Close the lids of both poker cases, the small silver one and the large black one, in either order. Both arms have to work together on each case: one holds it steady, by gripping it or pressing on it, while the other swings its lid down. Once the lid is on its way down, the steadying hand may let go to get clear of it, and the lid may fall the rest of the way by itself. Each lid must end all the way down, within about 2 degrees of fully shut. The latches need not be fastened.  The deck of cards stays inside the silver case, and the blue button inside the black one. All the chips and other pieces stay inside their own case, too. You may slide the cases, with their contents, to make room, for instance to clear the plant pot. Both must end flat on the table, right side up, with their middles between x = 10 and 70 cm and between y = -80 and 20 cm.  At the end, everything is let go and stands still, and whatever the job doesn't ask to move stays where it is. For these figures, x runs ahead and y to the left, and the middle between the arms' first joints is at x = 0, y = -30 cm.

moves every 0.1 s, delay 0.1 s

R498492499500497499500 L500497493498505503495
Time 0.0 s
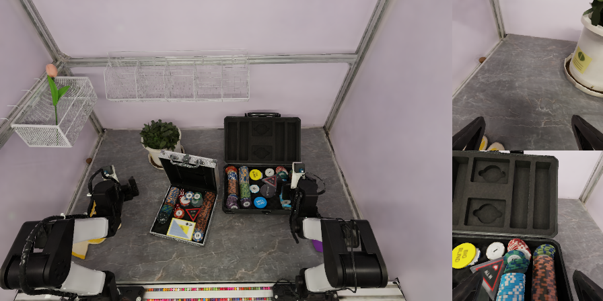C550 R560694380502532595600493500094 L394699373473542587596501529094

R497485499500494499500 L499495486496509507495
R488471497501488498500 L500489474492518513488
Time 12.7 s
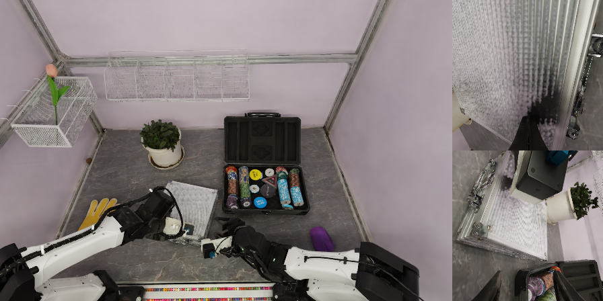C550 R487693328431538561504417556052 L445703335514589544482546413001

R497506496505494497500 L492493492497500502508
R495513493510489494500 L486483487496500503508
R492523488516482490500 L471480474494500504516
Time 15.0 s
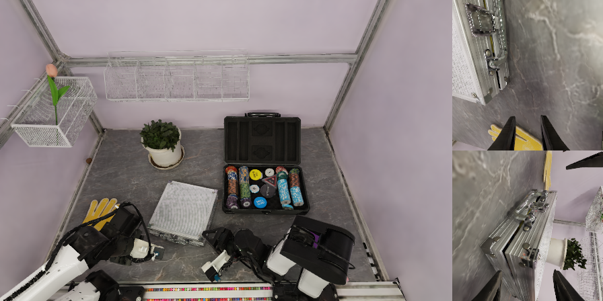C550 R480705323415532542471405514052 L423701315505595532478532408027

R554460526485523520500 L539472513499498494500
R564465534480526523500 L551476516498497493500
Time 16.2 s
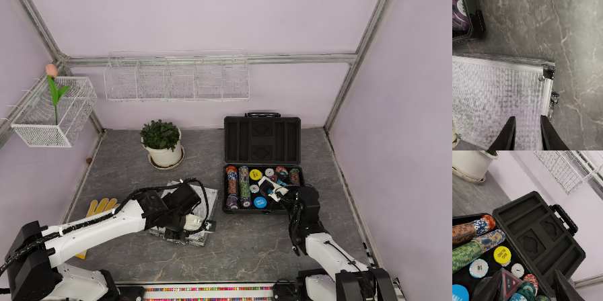C550 R539677371463518591566437540052 L468694329519596522487525404027

R553490557483525532500 L565496522500496488500
R552496559482527531500 L565497523499496488500
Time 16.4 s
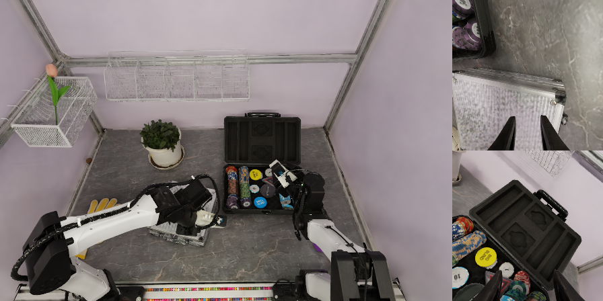C550 R547673382471519594579450535052 L477694332522595521489524403027

R553502560481528531500 L565498523499496488500
R553507561480530531500 L565500523499497489500
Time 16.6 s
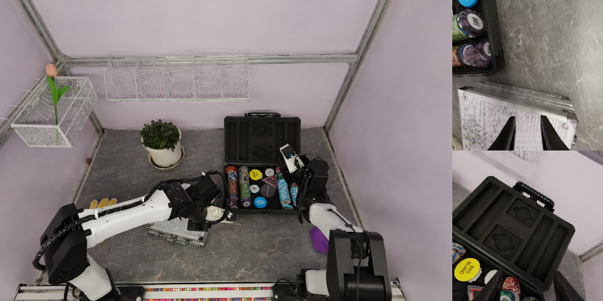C550 R555672393480524595589464528052 L485695336525595520492523403027

R554511562480531531500 L564501523499497489500
R549519563482526525500 L562504524499497489500
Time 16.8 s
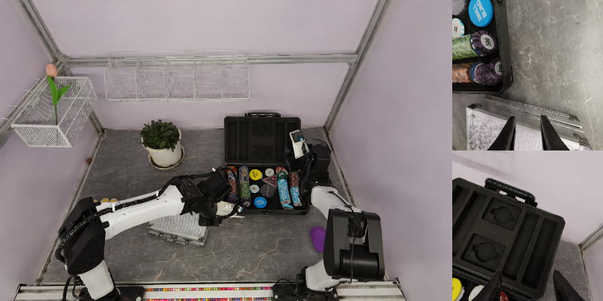C550 R563672405489529595596479517052 L494696339528594520494522403027

R544524563485521520500 L561506525498497489500
R532528550489514513500 L551506521499497490500
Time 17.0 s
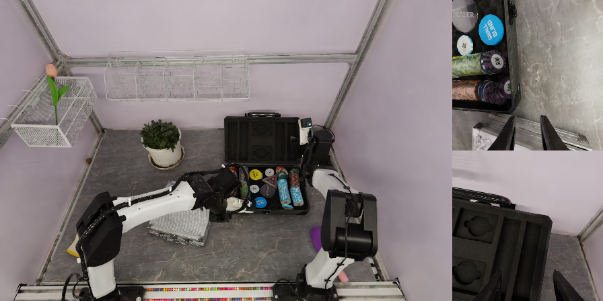C550 R570673417496535594599490508052 L501698344531593519496521402027

R520527538492509508500 L541505518499498491500
R509517518495506505500 L526501510500498493500
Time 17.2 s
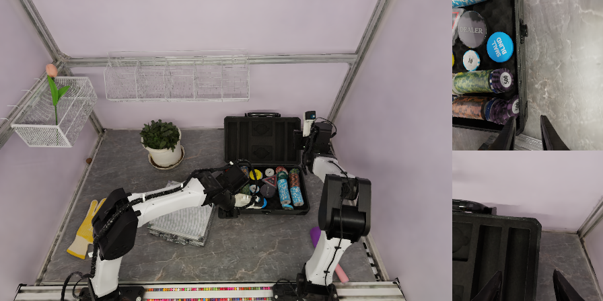C550 R574679425499539592600495504052 L507700346534592518497520402027

R505507508497504503500 L519497507500499494500
R503500501499504502500 L515496505501499495500
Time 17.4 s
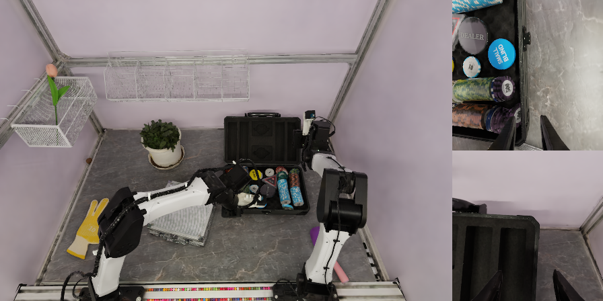C550 R575681426499541591600496503052 L508700347535592517497519402027

R503498501500503501500 L514496505501499496500
R503498501500503501500 L513497505501499496500
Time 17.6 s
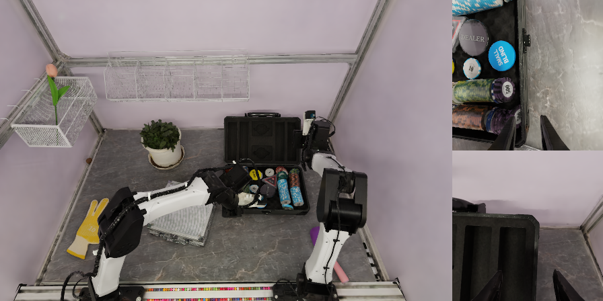C550 R575681426499541591600497503052 L509700347536592517497519402027

R503498501500503501500 L512498505501499497500
R503498501 L509499504
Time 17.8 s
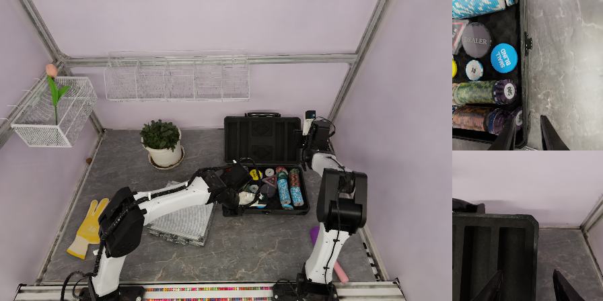C550 R575681426500541591600497502052 L510700347537591518498520402027

R502499500 L506500502
L504500501
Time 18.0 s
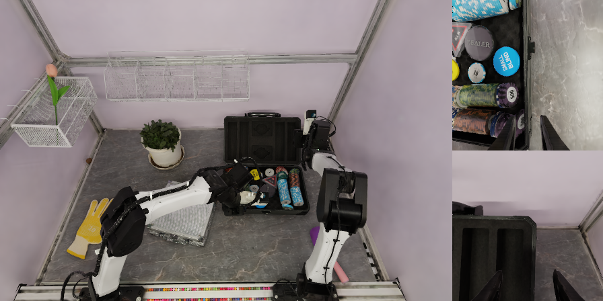C550 R576680427501541591600498500052 L511700348537591518499520402027

L503499500
L502499499
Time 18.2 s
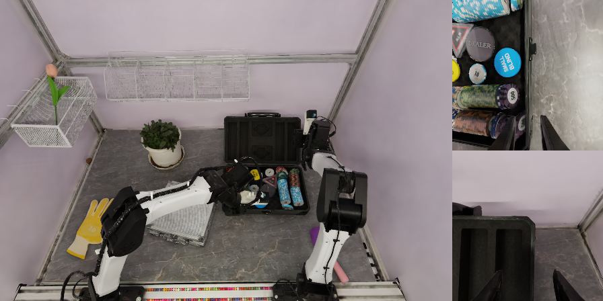C550 R576680427501541591600498500052 L511700348538591518499520402027

hold
hold
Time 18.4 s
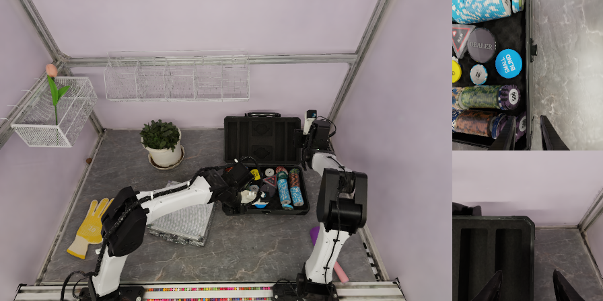C550 R576681427501541591600498500052 L512700348538591518499520402027

hold
hold
hold
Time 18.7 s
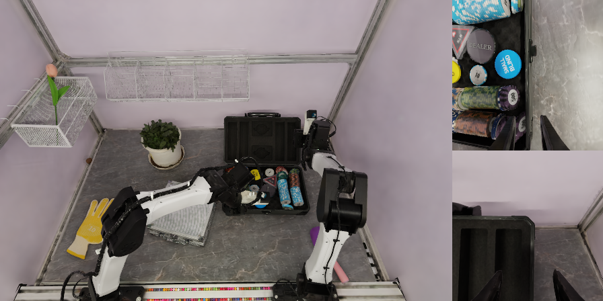C550 R576681427501541591600498500052 L512700348538591518499520402027

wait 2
R501504510 L503508501
R504508519500501499500 L507515502
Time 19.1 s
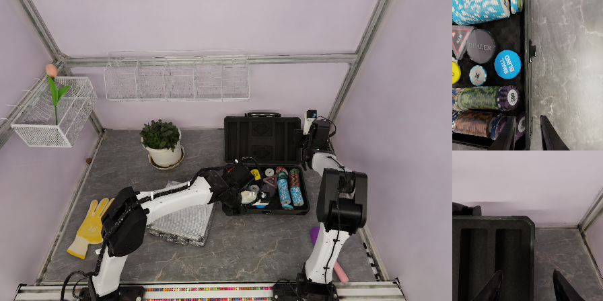C550 R576680427501541591600498500052 L512700348538591518499520402027

R505513529 L511523503500499500500
R505519532 L513528504
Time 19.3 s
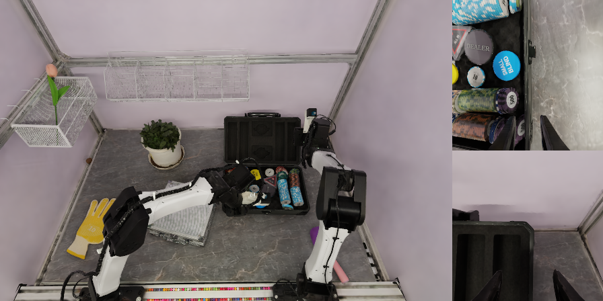C550 R577681431502540591600497499052 L513703348537591518499520402027

R504518529 L513524506
R503515526 L513520508
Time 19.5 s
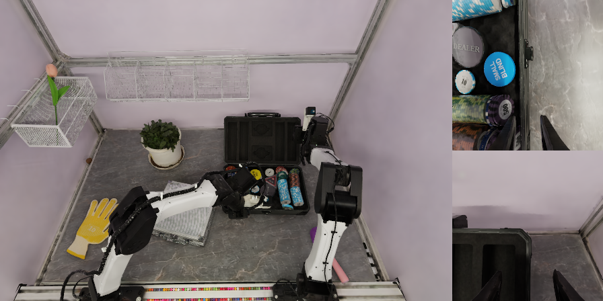C550 R578684437502541591600497499052 L515709348537591517499519402027

R501513520 L511516508502498498500
R500512517 L509514507502499498500
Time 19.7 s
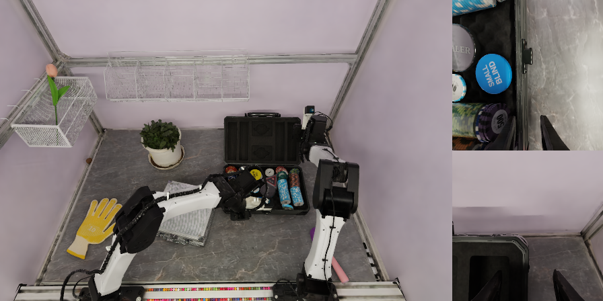C550 R579686440503541591600497499052 L516712349537591517499519402027

R499518510499501500488 L506514505
R498523506499501501488 L503516504
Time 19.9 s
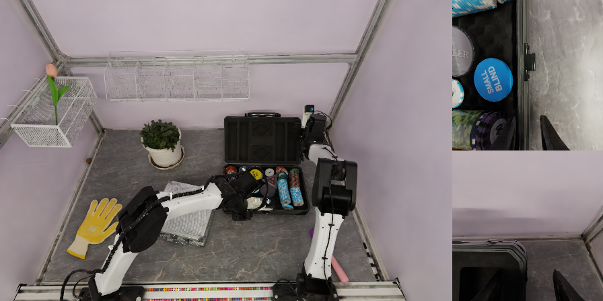C550 R579687442503541591600497498047 L518713350538591518499519402027

R497524503499501501475 L500517502
R497522503500500500481 L498517501
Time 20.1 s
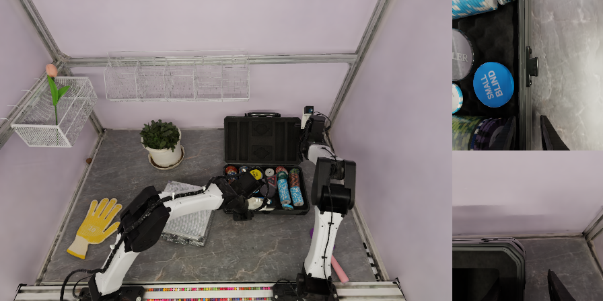C550 R579689443503541591600497498032 L519715350539590518500520402027

R497523501499500500474 L496515500500499502472
R498525499497500500483 L496512499500499502472
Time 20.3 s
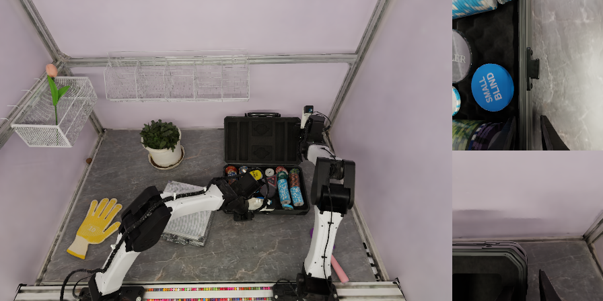C550 R578688443502539592600498499013 L519716351540590520500521402011

R500526498496501500493 L494511498500499502489
R501526497496501500500 L494511497499500503489
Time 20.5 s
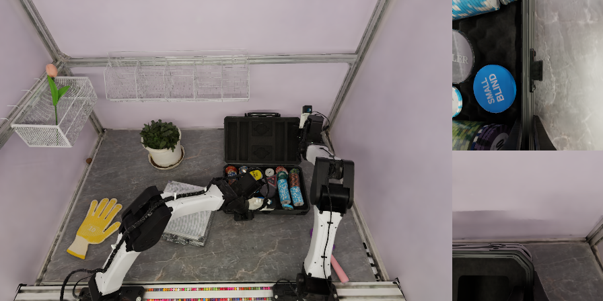C550 R577688444502538592600498499007 L519716351540590520500521402011

R501526497496501500500 L494511497499500503489
R501526497496501500500 L494511497
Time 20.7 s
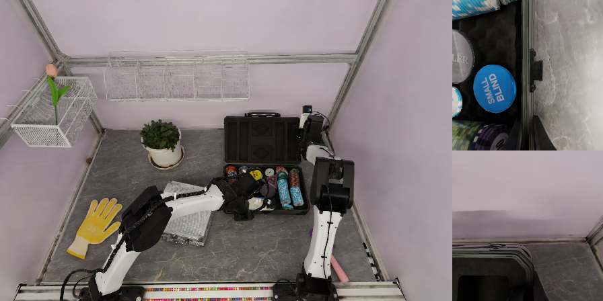C550 R577688444502538592600498499007 L519716351540590520500521402011

R501499495496501500500 L494506501499493503490
R501473492497501500500 L494501506499487503490
R501460483498501500500 L494501506499486502490
R500448474500500500500 L494501507499485502490
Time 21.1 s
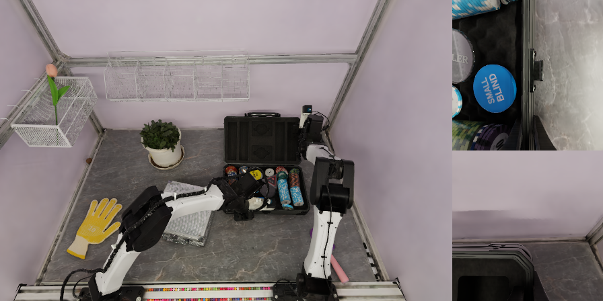C550 R577688443503540591600498498007 L519716351539590519501520402011

R499442462504500499500 L495501507500485502490
R499441454507500499500 L495501507500486502490
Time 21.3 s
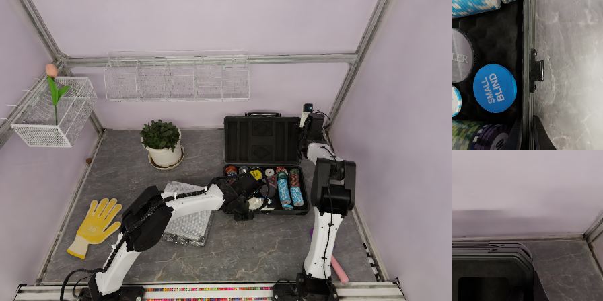C550 R577683439503541591600497498007 L519716351539590519502520402011

R499450448508500499500 L494501507500486502490
R498461447508500500500 L494501507501486502490
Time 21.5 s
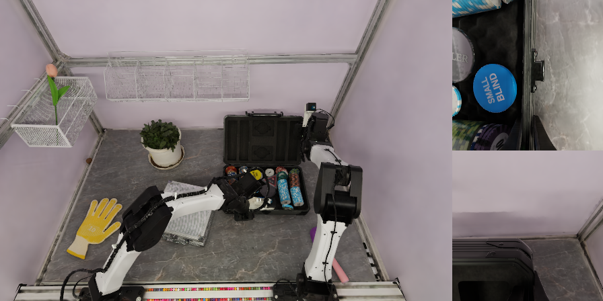C550 R577675432504538593600497497007 L519716351539590519502519402011

R498471444508499500500 L495501507501487502490
R498480442507499500500 L495501506501488502490
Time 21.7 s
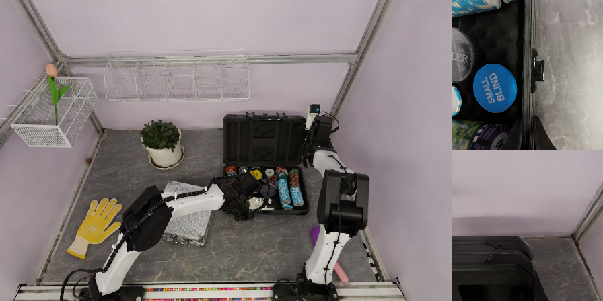C550 R577671424504533594600497497007 L519716351539590519502519402011

R498488441504499500500 L495501505501490502490
R498495442 L495501504501492502490
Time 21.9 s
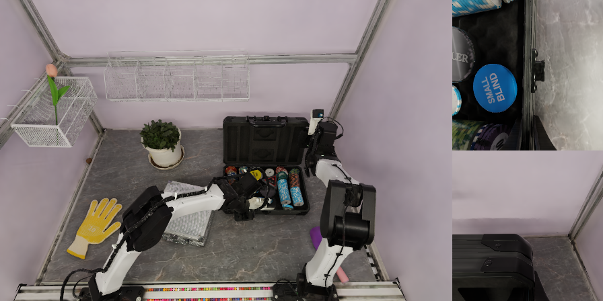C550 R577667415504529596600497497007 L519716351539590519503519402011

R498502445500499500500 L495501503501494502490
R498506447 L495501502501495502490
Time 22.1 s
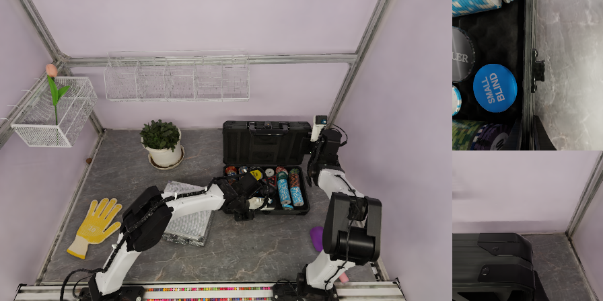C550 R577666406504528596600497497007 L519716351539590519503519402011

R498510449499500500500 L495501501501497502490
R498512449 L495501500501498502490
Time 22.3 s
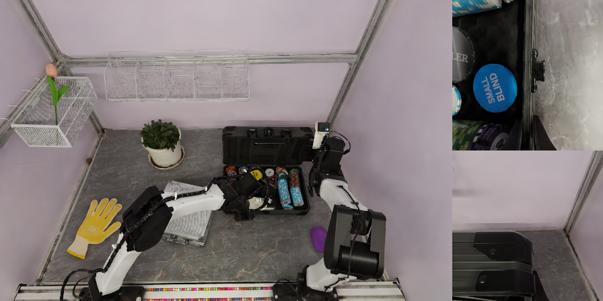C550 R576667399504527596600497497007 L519716351539590519503519402011

R498515451499499500500 L495501499501501502490
R498517454 L495501497501503502490
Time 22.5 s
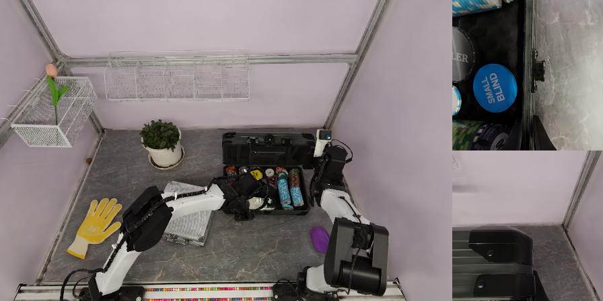C550 R576669391504527596600497497007 L519716351539590518502519402011

R497517460500499500500 L493493497501503502514
R497518465 L491484496501502502508
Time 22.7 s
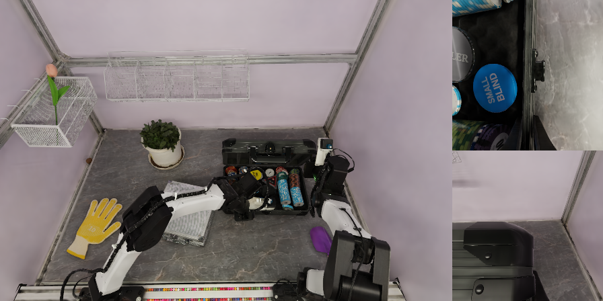C550 R576672385504527596600497497007 L519716351539590518502519402012

R498518470501499500509 L480475490501502502507
R498518473501499500509 L472465485501503500500
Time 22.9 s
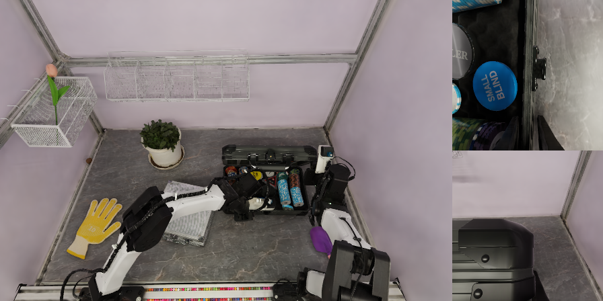C550 R576675380504528596600497497009 L518715350536591520503520402020

R497525469496499500515 L460459474500504499506
R496525466494498499509 L455457466500504499506
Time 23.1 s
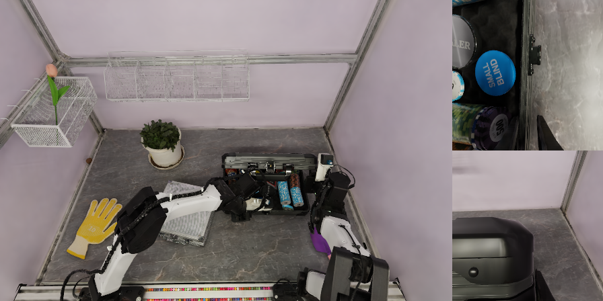C550 R576681375504532595600499496019 L513710348536591522504522403022

R496527462492498499505 L452467462498505499520
R494531460489497499500 L455475466498505499517
